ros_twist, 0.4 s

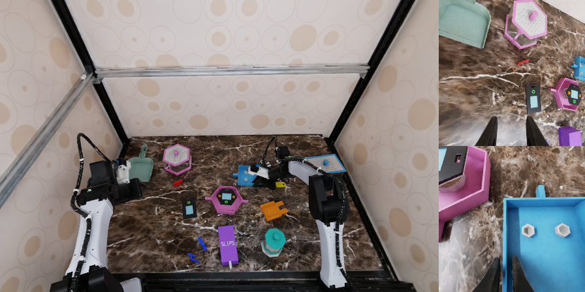R 461 -112 21, 5 71 -70, 100 -8 -1, 14. L 320 343 197, 60 -21 -77, 14 -92 36, 29. Camera -109 38 907, 67 2 -74, 2 -100 -1

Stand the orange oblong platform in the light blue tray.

right_twist: {linear: {x: -0.043, y: -0.050, z: 0.090}, angular: {x: -0.02, y: 0.06, z: 0.10}}
right_gripper: {position: 0.056}
left_twist: {linear: {x: 0.000, y: 0.000, z: 0.000}, angular: {x: 0.00, y: 0.00, z: 0.00}}
left_gripper: {position: 0.029}
